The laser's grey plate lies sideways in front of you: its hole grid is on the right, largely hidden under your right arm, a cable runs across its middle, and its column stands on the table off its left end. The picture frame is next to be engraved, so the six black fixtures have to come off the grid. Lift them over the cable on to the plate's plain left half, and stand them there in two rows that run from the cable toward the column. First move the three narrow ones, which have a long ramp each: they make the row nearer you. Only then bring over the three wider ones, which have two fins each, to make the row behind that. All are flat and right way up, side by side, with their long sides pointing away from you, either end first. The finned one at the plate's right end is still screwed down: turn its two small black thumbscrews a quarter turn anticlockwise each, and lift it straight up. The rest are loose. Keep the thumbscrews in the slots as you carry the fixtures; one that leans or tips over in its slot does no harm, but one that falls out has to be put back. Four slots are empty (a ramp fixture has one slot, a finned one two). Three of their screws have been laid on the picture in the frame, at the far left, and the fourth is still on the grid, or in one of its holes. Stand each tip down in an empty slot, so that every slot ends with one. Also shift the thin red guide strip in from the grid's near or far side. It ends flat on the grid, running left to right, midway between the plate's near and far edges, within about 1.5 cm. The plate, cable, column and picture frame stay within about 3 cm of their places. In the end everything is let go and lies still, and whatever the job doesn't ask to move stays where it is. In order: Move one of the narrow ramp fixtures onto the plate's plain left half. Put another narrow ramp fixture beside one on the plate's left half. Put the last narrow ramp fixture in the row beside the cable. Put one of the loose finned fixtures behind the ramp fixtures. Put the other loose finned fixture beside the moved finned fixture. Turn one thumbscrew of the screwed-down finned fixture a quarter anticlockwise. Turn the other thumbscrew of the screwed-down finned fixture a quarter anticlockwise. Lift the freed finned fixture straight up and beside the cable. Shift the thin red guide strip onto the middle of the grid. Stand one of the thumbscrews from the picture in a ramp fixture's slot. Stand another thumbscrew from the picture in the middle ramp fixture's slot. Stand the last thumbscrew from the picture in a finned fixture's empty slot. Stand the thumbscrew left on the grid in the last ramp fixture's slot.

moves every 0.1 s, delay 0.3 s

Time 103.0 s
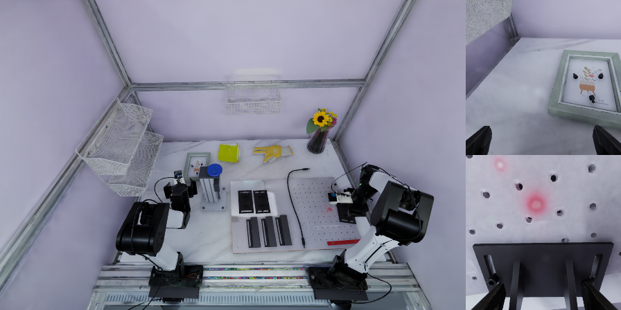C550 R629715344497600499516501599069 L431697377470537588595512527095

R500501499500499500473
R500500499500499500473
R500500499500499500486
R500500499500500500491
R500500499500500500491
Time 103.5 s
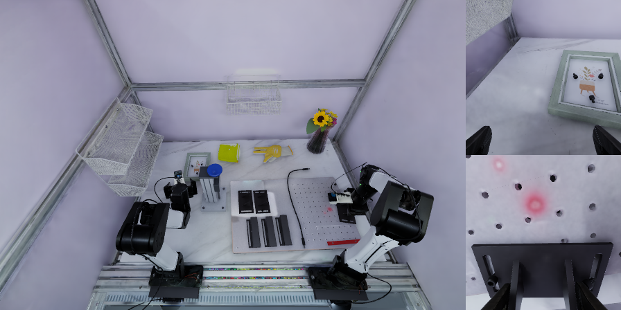C550 R629715344497600499516501599054 L431697377470537588595512527095

R500500499500500500491
R500498499
R500496499
R500492499
R500488499
R500488499
R500488499
R501488500
R501489500
R501490500
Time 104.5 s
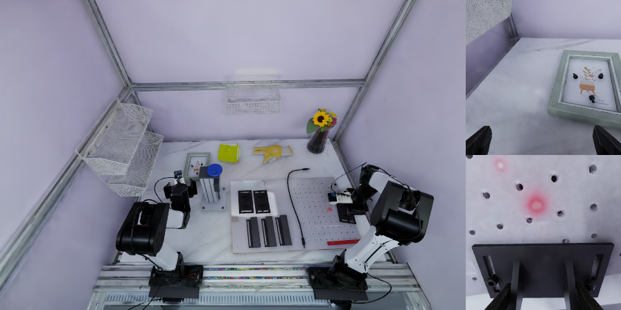C550 R629715344497600499516501599052 L431697377470537588595512527095

R500493500
R501494502
R503496504
R503498505
R502500504
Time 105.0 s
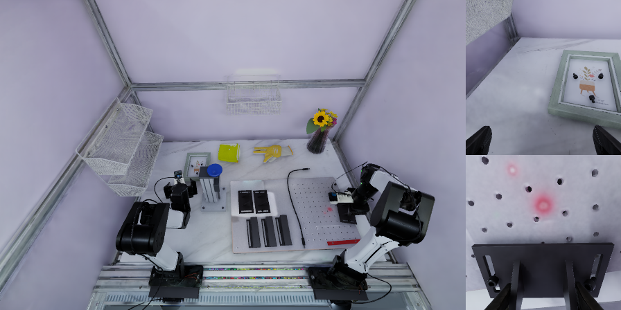C550 R629713343496600497516503599052 L431697377470537588595512527095

R501501503
R502501503
R502501502
R501501502
hold
hold
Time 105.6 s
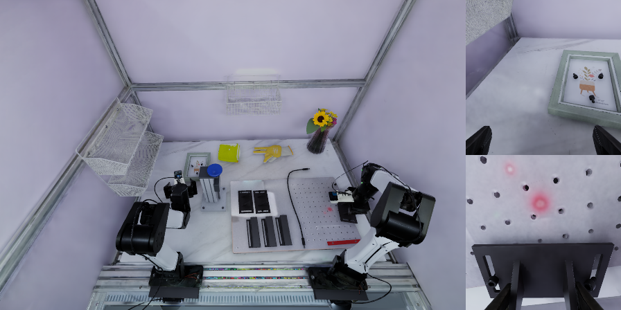C550 R629712344496600499516502599052 L431697377470537588595512527095

hold
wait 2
R492489500500499500490
R484477502
R471474504500498500490
R461476506499498500490
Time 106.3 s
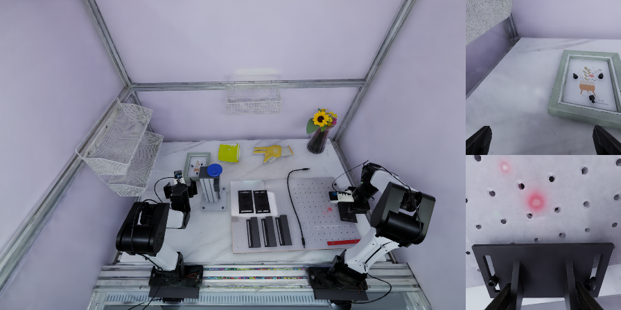C550 R629712344497600500516501599052 L431697377470537588595512527095

R458485502498499501490
R458491500496500501490
R459492501497501501490
R457491503
R470492502499502500490
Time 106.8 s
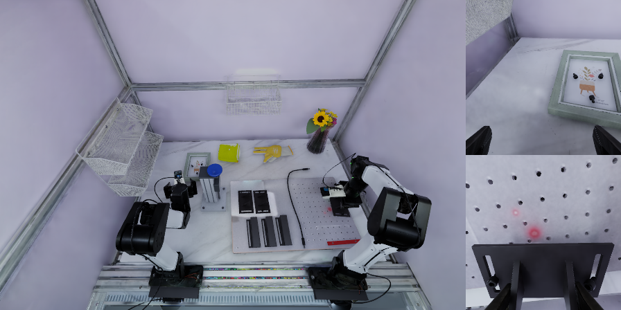C550 R616705348498600501508499600052 L431697377470537588595512527095

R471491503
R468491503499502500490
R461490505499501500490
R469492503
R470494502498502500490
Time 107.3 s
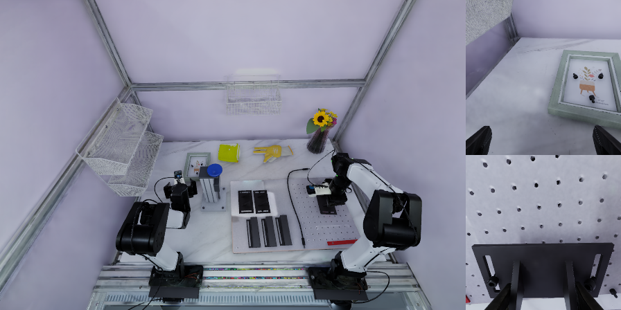C550 R601703350497600500505500600052 L431697377470537588595512527095

R468495502498502500490
R461494505498501499490
R470498503497501499490
R471501502496502499490
R470503502495502499490
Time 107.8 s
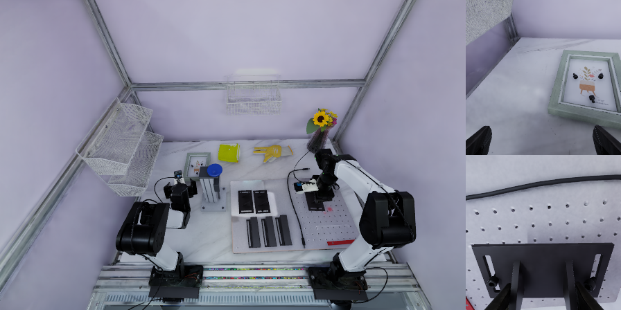C550 R586698354497600503500497600052 L431697377470537588595512527095

R462501504496501499490
R470501503496501499490
R472502503496502498490
R470502503496502498490
R463501505496501498490
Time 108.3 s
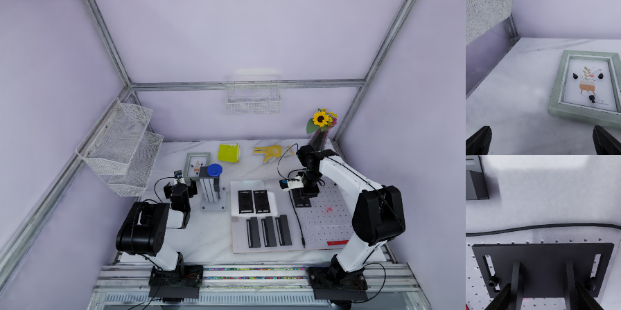C550 R573696356496600502497498600052 L431697377470537588595512527095

R471503502496501498490
R474510501496501498490
R474517501496501498490
R479531502496502498490
R484538501497501498490
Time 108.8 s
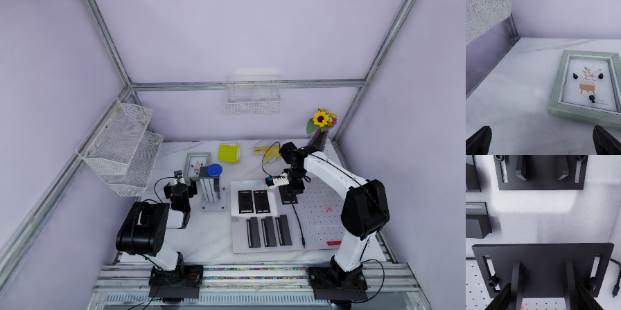C550 R559694359496600502494497600052 L431697377470537588595512527095

R494536502498502498490
R499536501498502498490
R500533502
R500531501
R500529501
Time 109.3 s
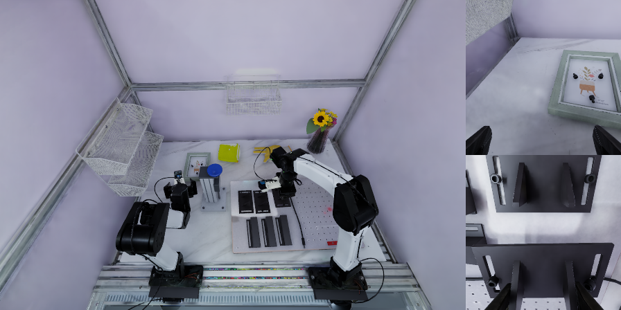C550 R553703359497600500493500600052 L431697377470537588595512527095

R501525501
R501523500
R502522498498502498490
R502522498498502498490
R502522497498502498490
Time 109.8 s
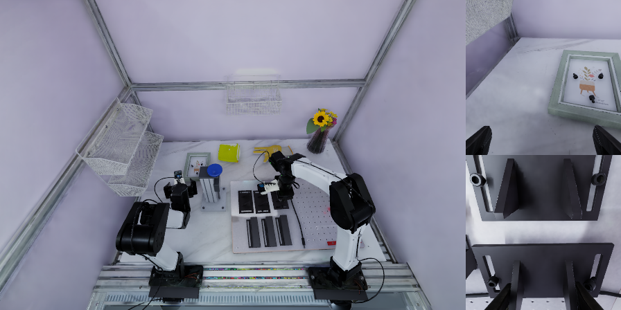C550 R553709360497600500494499600052 L431697377470537588595512527095

R502522498498502498490
R502519497497501498490
R502516498497501498490
R502514497497501498490
R503513497497501498490
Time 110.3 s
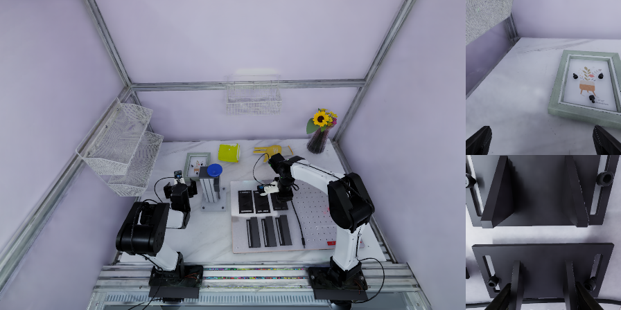C550 R553712360496600501494499600052 L431697377470537588595512527095

R502513496497501498490
R503513496497501498490
R503512496497501498490
R502508497
R501503499
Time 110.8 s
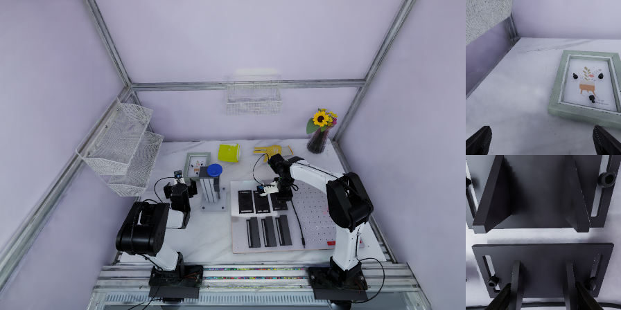C550 R553713360497600501494499600052 L431697377470537588595512527095

hold
hold
R501501500500501499516
R501501500500501499516
R501501500500500499512
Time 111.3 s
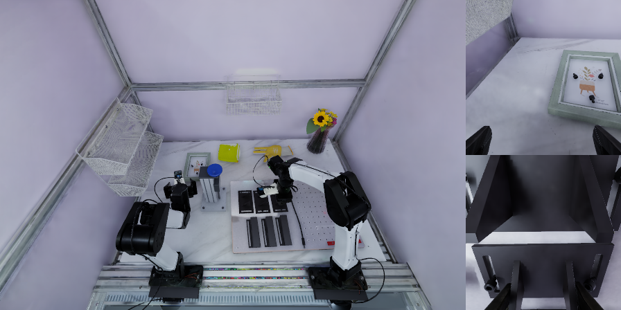C550 R553715359498600498494501600052 L431697377470537588595512527095

hold
hold
hold
R499484499 L500502507493500497460
R499469499 L499505514486499495460
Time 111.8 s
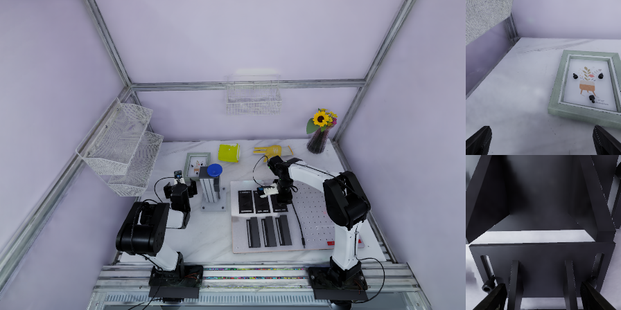C550 R553716360499600499496501600067 L431697377470537588595512527095

R499468500 L500503514487499495460
R498457502 L499505514484499493463
R499450499 L498514509479499492472
R500454498 L498514507481499493490
R501449496 L499515508479499492500
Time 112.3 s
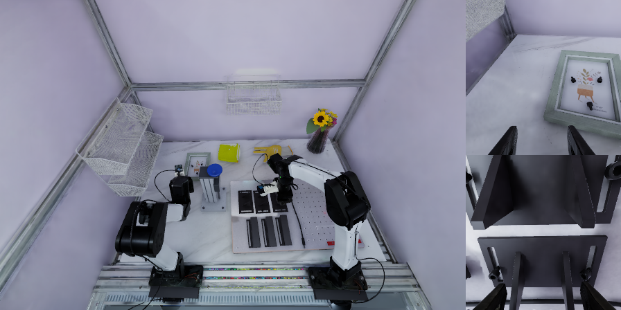C550 R553712360499600497496503600067 L431696382471544585596512526038

R503447493 L500524507474499491500
R511453486 L501526510471498490500
R519460479 L504524510470498489500
R529477469501499501462 L508524502471498489500
R534491466501499501462 L510524496472498490500
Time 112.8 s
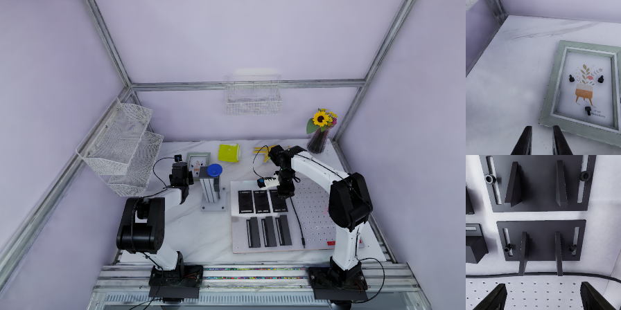C550 R553699361499600497496503600067 L431697390475562574596509525020

R534500468501499501481 L510523492474498491500
R530503474503498502500 L511521492475498492500
R528503478505497503500 L513519493476498492500
R528503478505497503500 L513517494476498492500
R518499488506497503500 L510515491481498494500
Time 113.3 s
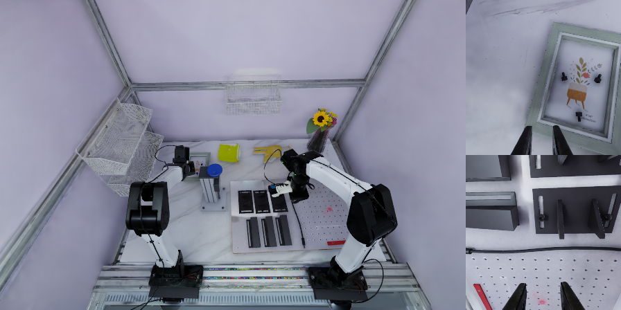C550 R564696347500600494497506600030 L433700397481581555597506524020

R518500488505497503500 L512514490481499494500
R521502486505496503500 L514514489480499494500
R528506477504497502500 L516513496479499493500
R519501485504497502500 L513512493483499495500
R517501486505496502500 L513513489482499495500
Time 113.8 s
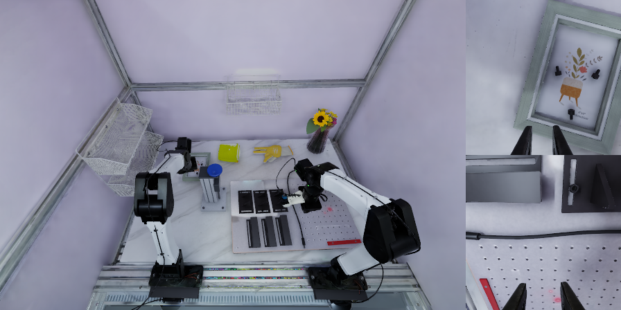C550 R576701337500600495496505600030 L436702400487592537597504525020

R521504485505496502500 L513513487480499494500
R528508476504497502500 L515512494478499493500
R520503484504497502500 L512511491482499495500
R518503485504495502500 L511515485482499496500
R520505484504495502500 L511517480481499496500
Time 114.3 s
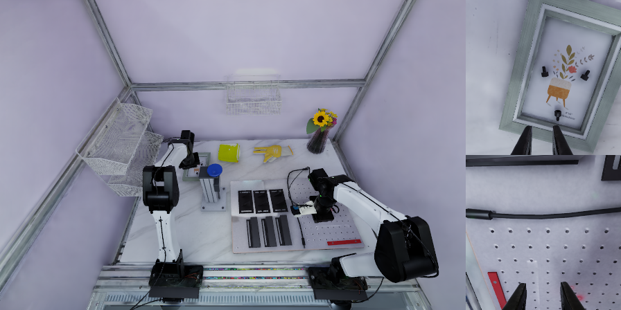C550 R586705327499600495497505600030 L440704405493597523597501525020

R526509476503496501500 L512517487482499496500
R518504483503496501500 L510515487485499496500
R515503487503494501500 L508514483487499497500
R514503489503494501500 L506512482489499498500
R516505486503496501500 L505510486491499499500
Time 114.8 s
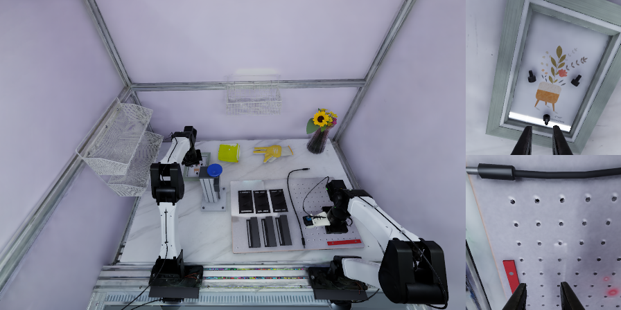C550 R595708319498600496498504600030 L443706407497599512597500526020

R513503488503495501500 L504511489492499499500
R510502492503495501500 L504511490493499499500
R507501495503495501500 L504510490493500499500
R506500495503496501500 L504509490494500499500
R505500495503496501500 L504508490494500500500
